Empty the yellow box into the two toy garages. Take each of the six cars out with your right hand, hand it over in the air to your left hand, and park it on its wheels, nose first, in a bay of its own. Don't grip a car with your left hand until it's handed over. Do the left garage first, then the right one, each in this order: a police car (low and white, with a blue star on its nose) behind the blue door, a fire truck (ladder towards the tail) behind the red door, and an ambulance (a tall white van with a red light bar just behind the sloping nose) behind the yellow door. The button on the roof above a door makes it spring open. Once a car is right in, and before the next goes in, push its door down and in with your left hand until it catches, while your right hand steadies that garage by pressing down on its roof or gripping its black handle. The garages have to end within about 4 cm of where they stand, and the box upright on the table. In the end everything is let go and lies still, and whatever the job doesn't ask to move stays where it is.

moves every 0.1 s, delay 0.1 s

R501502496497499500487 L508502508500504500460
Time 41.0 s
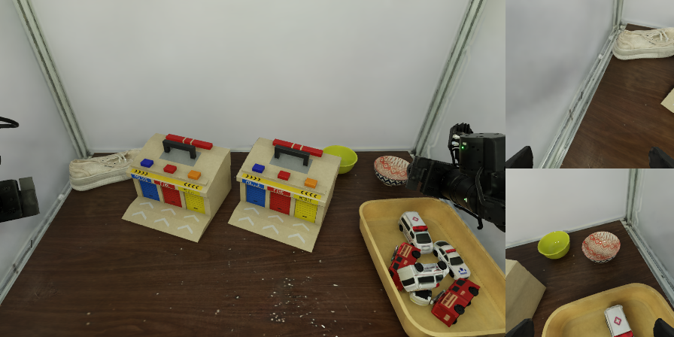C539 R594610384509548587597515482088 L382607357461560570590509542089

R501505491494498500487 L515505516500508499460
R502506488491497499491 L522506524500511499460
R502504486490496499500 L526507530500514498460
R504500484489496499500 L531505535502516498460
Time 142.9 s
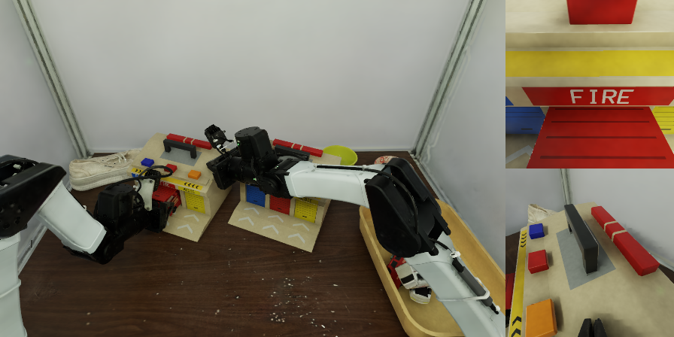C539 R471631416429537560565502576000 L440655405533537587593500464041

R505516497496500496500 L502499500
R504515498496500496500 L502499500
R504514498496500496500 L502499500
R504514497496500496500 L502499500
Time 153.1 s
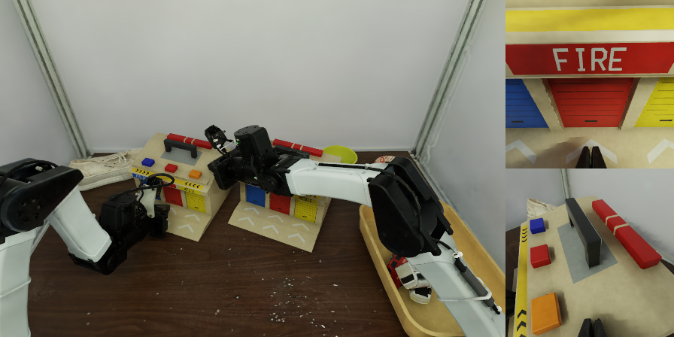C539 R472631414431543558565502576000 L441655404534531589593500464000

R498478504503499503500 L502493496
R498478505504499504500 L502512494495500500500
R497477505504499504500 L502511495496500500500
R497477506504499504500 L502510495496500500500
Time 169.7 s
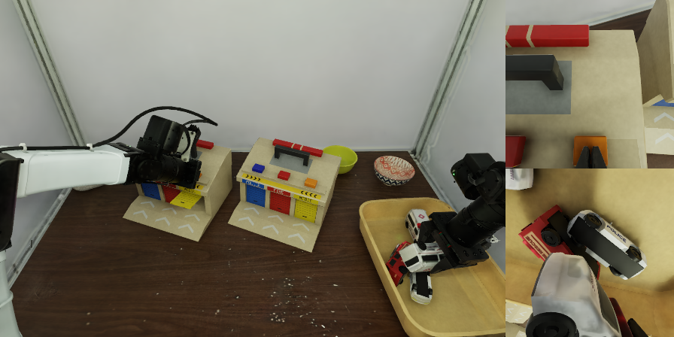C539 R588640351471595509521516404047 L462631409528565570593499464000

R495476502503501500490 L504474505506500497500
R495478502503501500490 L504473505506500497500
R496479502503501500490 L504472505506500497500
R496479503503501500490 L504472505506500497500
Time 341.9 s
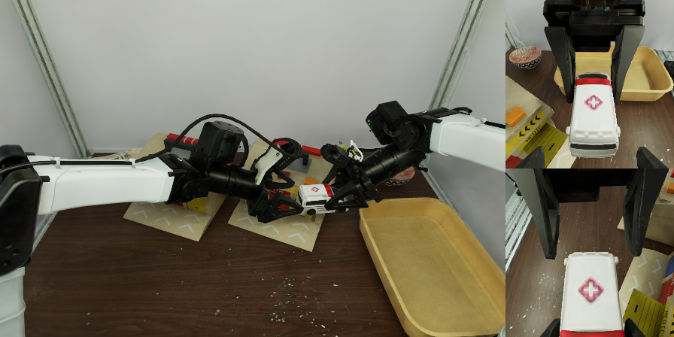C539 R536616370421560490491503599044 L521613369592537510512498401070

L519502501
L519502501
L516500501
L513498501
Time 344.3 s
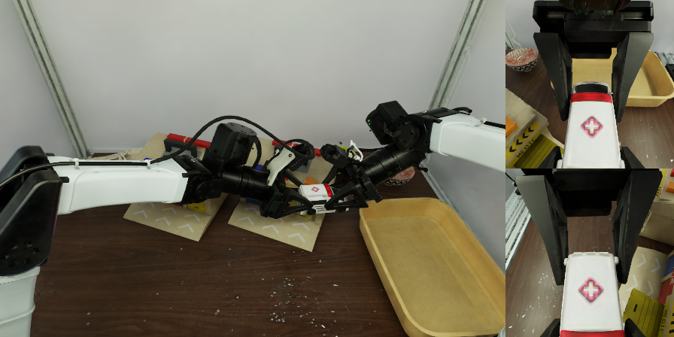C539 R536616370421561491491503600044 L526614369592537509511497401044

R500500500500500500522
R500500500500500500521
hold
hold
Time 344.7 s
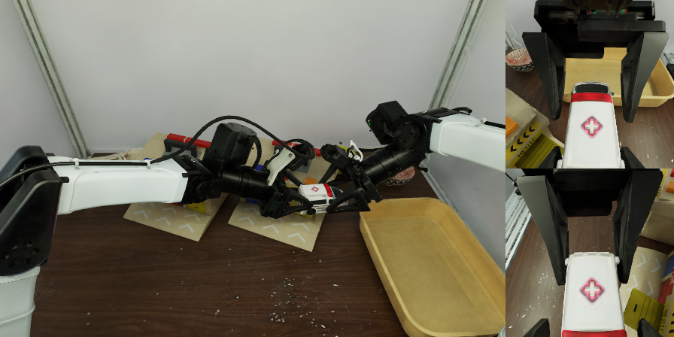C539 R536616370421561491491503600064 L526614369592537510512497401044

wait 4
R507494500
R515489501
R521483501
R526477503
R523474505
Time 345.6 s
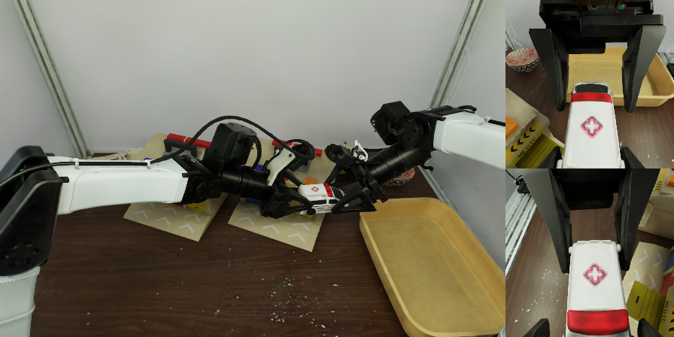C539 R541614371422562491492505600064 L526614369592537510512498401044

R519477504501499501500
R509485516500503501500 L499506493499494500490
R502491529500508501500 L497512486500489500490
R497494536500511501500 L495516483499485500490
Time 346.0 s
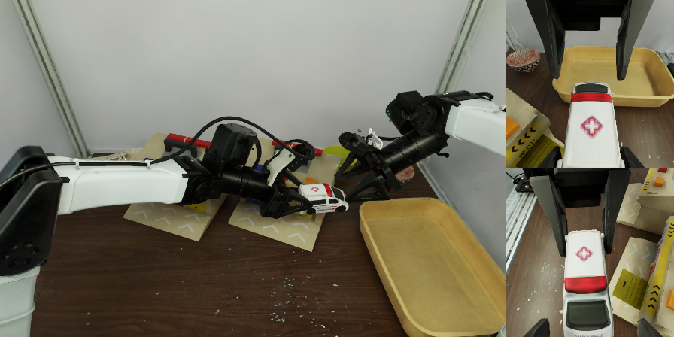C539 R545611373422563493494504600064 L526616369592537511513498401044

R494496544501514500500 L496508479500483499490
R493496551502517499500 L497494484502481496490
R492496556503519498500 L496489489503479494490
R494495544504515498500 L496486495503483494490
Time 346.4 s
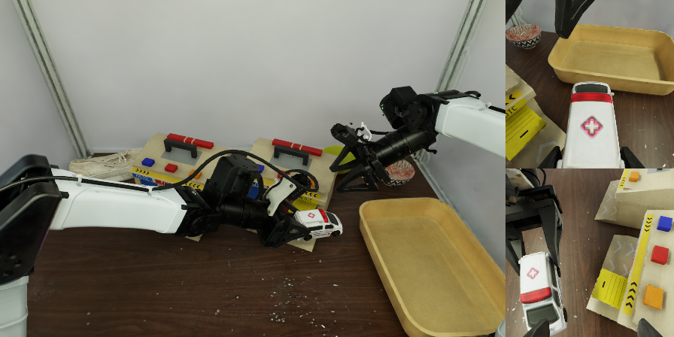C539 R543613383422563500505507600064 L525626362588542522525498403044

R493495545504515498500 L496491497502482494490
R493494547504516498500 L495494497502481495490
R490494555505517498500 L493498493501479495490
R491494544504514499500 L495494493501484495490
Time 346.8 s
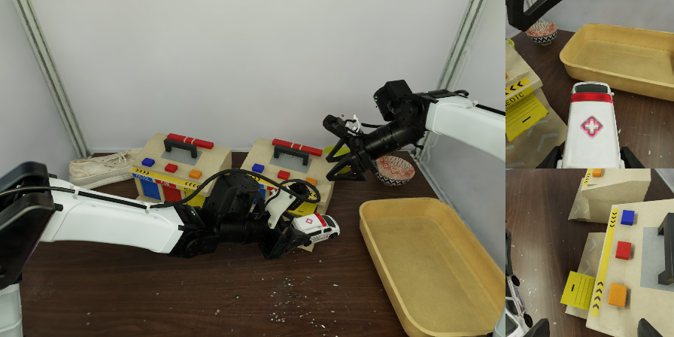C539 R542615395425565510519507598064 L524629359584541535538500408044

R491495544504514499500 L494493496501483495490
R491494546504516499500 L493492499502481494490
R490492554505518498500 L491496498502479495490
R491492544505514499500 L493495497501483495490
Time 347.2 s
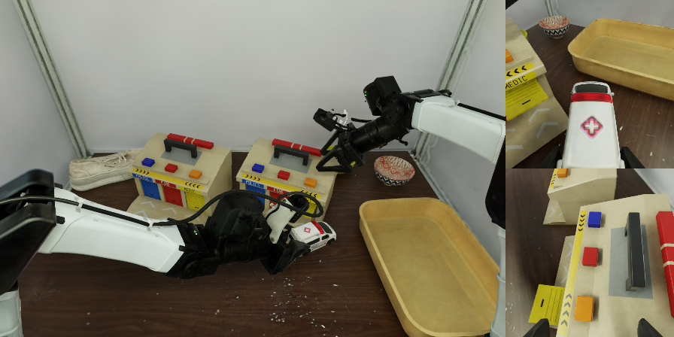C539 R539618406428567519532507595064 L523632356579541545549501413044

R495490530505510499500 L492499498501480495490
R499488517505506500500 L490505502501476495490
R499484512506504501500 L487514503501471496490
R498483511506502501500 L486522502500469497490
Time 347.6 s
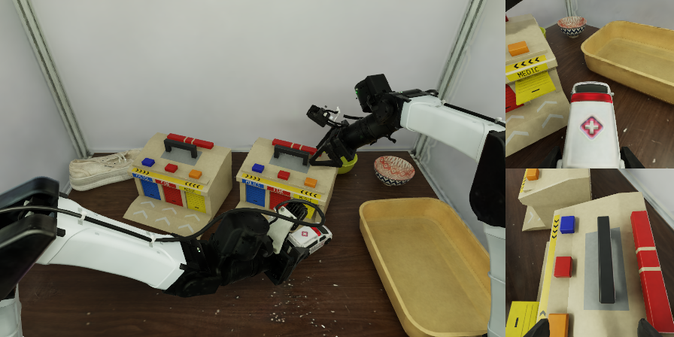C539 R538620413432569524540507592064 L522633354572538558562501421044

R498483510506502501500 L484529506500468498490
R498483509506502501500 L481530511500466499490
R498486508506501501500 L484527521501468498490
R498491505504501501500 L490520527501471496490
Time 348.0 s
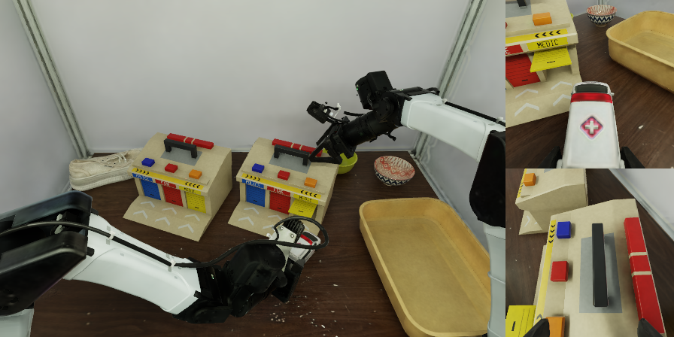C539 R537618415432568528541505591064 L519644354553539575581503441044

R499493503 L495510527502476496490
R499494501 L497503526502483496490
R500495500 L497500524502488497490
R500496499 L498501523501491498490
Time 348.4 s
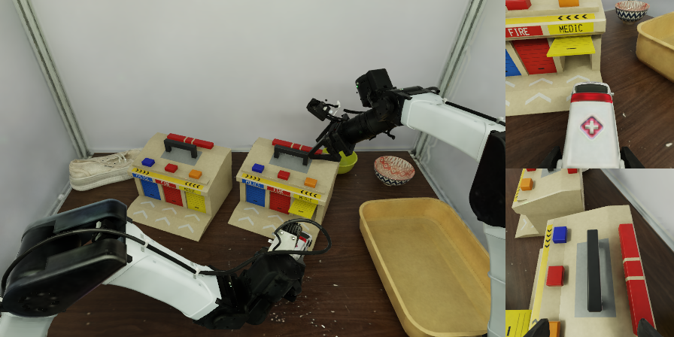C539 R537617416432567529542503591064 L520648359544537582588502452044

R500497499 L499501522501492499490
R500497499 L500500519501493499490
R500497499 L501499516501495499490
R500497499 L501499514501495499490
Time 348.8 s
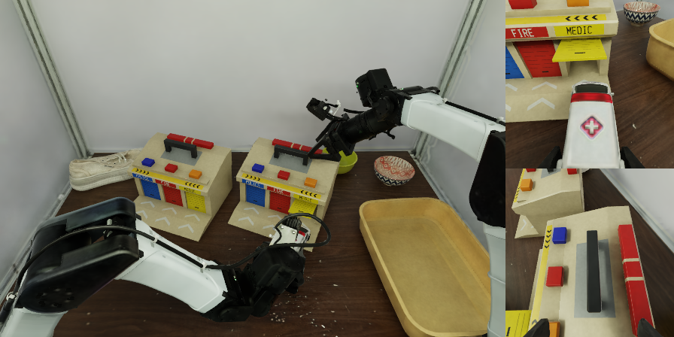C539 R537617416432567529542503591064 L521649364541537583589501455044

R500497499 L500501515501496499490
R500497499 L501501515501496499490
R500497499 L501500512501497499490
R500498499 L502497509
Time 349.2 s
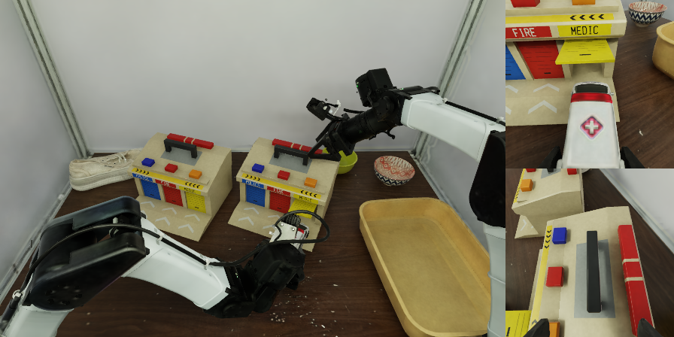C539 R537617416432567529542503591064 L521650367540537584590501457044

R500498498 L503495506
R500498498 L503495505
R500498498 L502495505
L502496505
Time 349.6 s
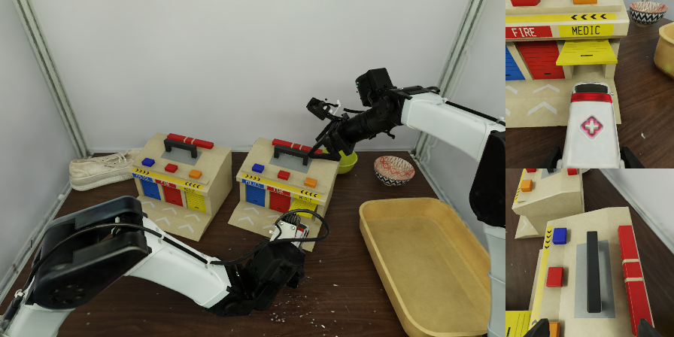C539 R537616416431567530542503591064 L521650367540536584590501457044

L501497504
L499498504
R500503499 L497500503
R500503500 L497501502
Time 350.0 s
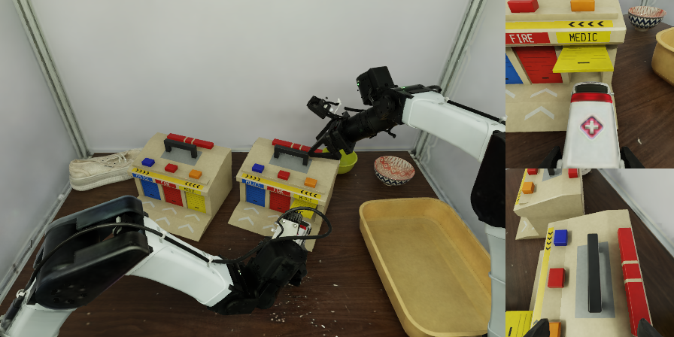C539 R537615415431566530542502591064 L522649368540535584590500457044

R501503500 L497501501
R500503500 L498501500
R500503500
R500503499
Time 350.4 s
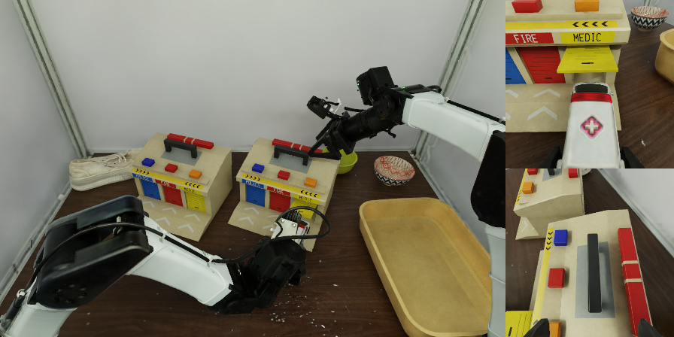C539 R537615415431566530542502591064 L521649369539535585591500458044

R500503500
R501503500
R501503500
R498505502499499499476 L505508511499500500490
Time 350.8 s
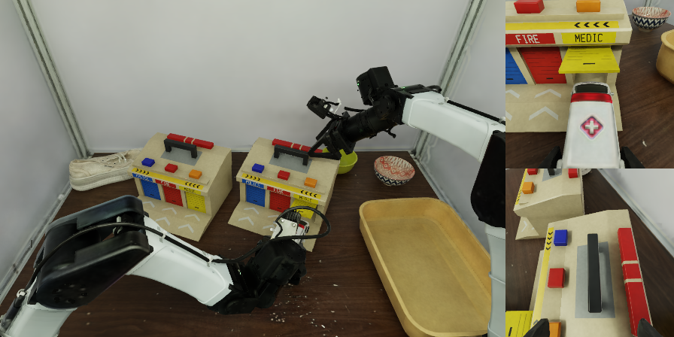C539 R537615415431566530542502591064 L521649369539535585591500459044

R496506505499499499476 L510516523498500500490
R495506506499498500483 L511518526
R491511508 L513515532
R488520509 L514509530498502501490
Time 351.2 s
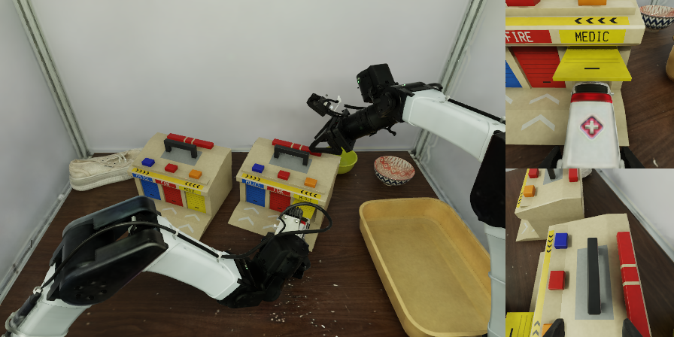C539 R536613416431565531541501591041 L523654377536536586592501462044

R486525508 L519502528498504499490
R484524509 L517501524498504500490
R485520511 L513504518498504501490
R487516513 L511507514498504502490
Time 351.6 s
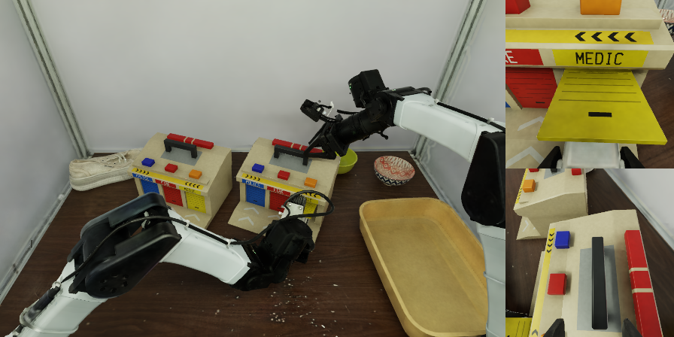C539 R533619416431567527539504592041 L527653386536534587593499462044

R489514514 L510507510498504502490
R491514514 L509506508498504502490
R494512512 L507504505498504501490
R494512511 L506503505498504501490
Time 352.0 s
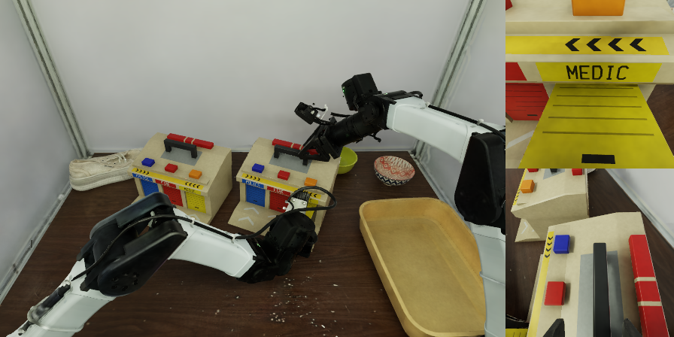C539 R530620417430566527539504592041 L529654389536535586592500461044

R493512511 L506504505498503500490
R492514512 L507505507498503500490
R491516512 L507505507498503500490
R493515511 L506506505498503501490
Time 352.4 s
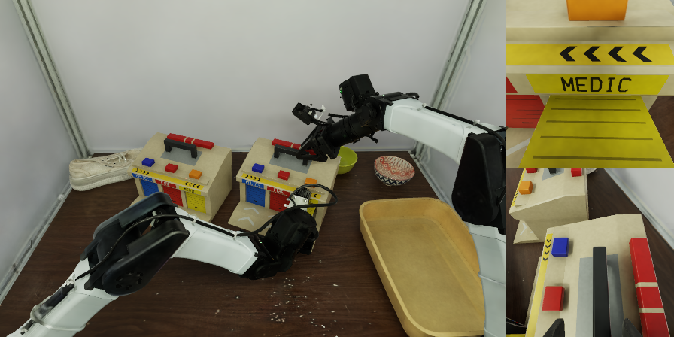C539 R529621418430566527539503592041 L530655391537535586592500461044

R495513510 L504504502498503501490
R497510510 L504503500498503500490
R497509510 L504502499498503500490
R498509509 L504501499499503500490
